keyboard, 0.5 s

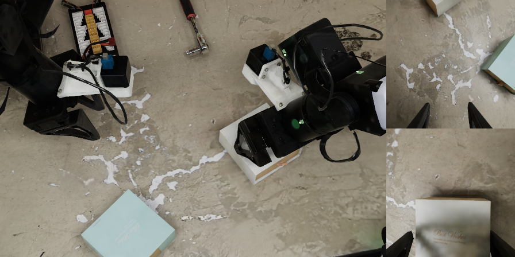R 107 680 378, -40 88 24, 80 21 55, 93. L -141 627 375, 49 87 -4, -4 -2 -100, 49. Camera 725, 0 87 50, 100 0 0

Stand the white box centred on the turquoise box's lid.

R> a2 f11 s1 i4 l7
